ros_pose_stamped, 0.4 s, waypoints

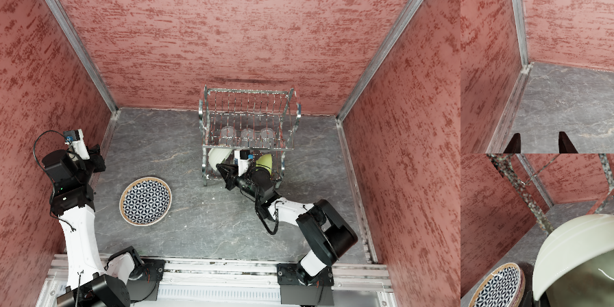R 337 16 186, 57 82 -8, 66 -52 -54, 4. L 328 435 295, 90 19 -39, 21 -98 0, 30. Camera -81 -11 991, 51 -1 -86, 3 -100 3
right_pose: {position: {x: 0.3370, y: 0.0162, z: 0.1863}, orientation: {x: -0.720, y: -0.141, z: -0.490, w: 0.471}}
right_gripper: {position: 0.0045}
left_pose: {position: {x: 0.3284, y: 0.4349, z: 0.2950}, orientation: {x: -0.828, y: -0.089, z: -0.550, w: 0.057}}
left_gripper: {position: 0.0301}

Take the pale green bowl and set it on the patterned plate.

right_pose: {position: {x: 0.2432, y: 0.0091, z: 0.1714}, orientation: {x: -0.764, y: -0.251, z: -0.469, w: 0.365}}
right_gripper: {position: 0.0000}
left_pose: {position: {x: 0.2922, y: 0.3595, z: 0.2806}, orientation: {x: -0.882, y: 0.075, z: -0.465, w: 0.008}}
left_gripper: {position: 0.0299}
